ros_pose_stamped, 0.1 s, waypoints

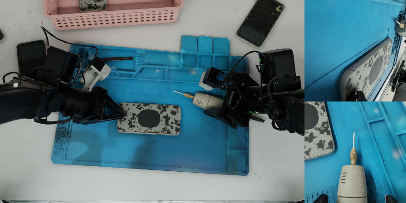R 278 -150 41, 27 63 -73, 93 -36 3, 59. L 251 68 22, -5 -79 -60, -4 -60 80, 0. Camera -5 -6 859, 32 0 -95, 0 -100 0
right_pose: {position: {x: 0.2784, y: -0.1501, z: 0.0408}, orientation: {x: -0.763, y: -0.531, z: -0.311, w: 0.195}}
right_gripper: {position: 0.0589}
left_pose: {position: {x: 0.2508, y: 0.0679, z: 0.0215}, orientation: {x: 0.895, y: -0.030, z: -0.014, w: 0.444}}
left_gripper: {position: 0.0000}

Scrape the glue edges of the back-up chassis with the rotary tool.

right_pose: {position: {x: 0.2744, y: -0.1541, z: 0.0208}, orientation: {x: -0.777, y: -0.524, z: -0.284, w: 0.201}}
right_gripper: {position: 0.0596}
left_pose: {position: {x: 0.2486, y: 0.0708, z: 0.0176}, orientation: {x: 0.901, y: -0.027, z: -0.016, w: 0.433}}
